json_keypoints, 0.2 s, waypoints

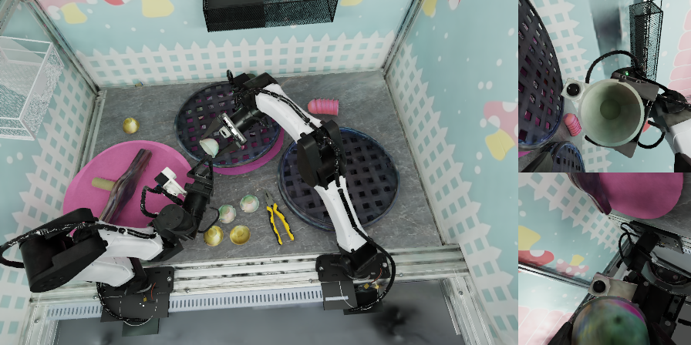R 314 71 200, -48 82 -31, -60 -57 -56, 56. L 254 78 194, 95 -31 9, -15 -16 98, 90. Camera -139 -50 899, 46 -1 -89, -6 -100 -2
{"right": {"points": [371.5, -27.3, 237.1, 336.7, 92.8, 221.7, 290.7, 49.6, 178.6]}, "left": {"points": [140.8, 115.7, 183.5, 246.3, 69.0, 247.6, 262.3, 87.0, 140.6]}}

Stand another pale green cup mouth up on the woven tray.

{"right": {"points": [371.5, -27.3, 237.2, 333.3, 89.6, 218.6, 294.2, 52.8, 181.9]}, "left": {"points": [166.9, 114.1, 182.0, 265.4, 58.7, 250.6, 285.9, 72.5, 142.2]}}
